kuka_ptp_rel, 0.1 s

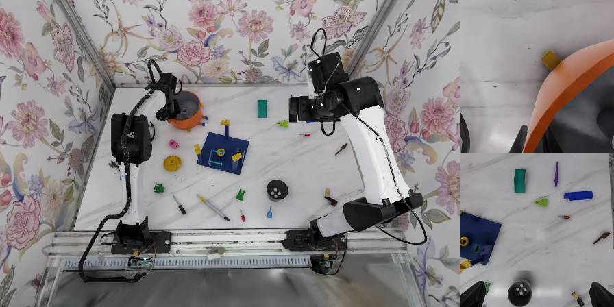R joints 18 84 110 -85 9 15, 303 -234 337, 52 0 -85, 1 -100 1, 94. L joints -9 135 113 -50 -12 -27, 528 265 45, 32 17 -93, 37 -93 -5, 15. Camera -159 4 903, 50 -1 -87, -1 -100 0

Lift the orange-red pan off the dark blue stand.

L: PTP_REL {A1 -0.06, A2 -0.66, A3 -0.15, A4 -0.06, A5 0.04, A6 -0.04}
L: GRIP(14.4)
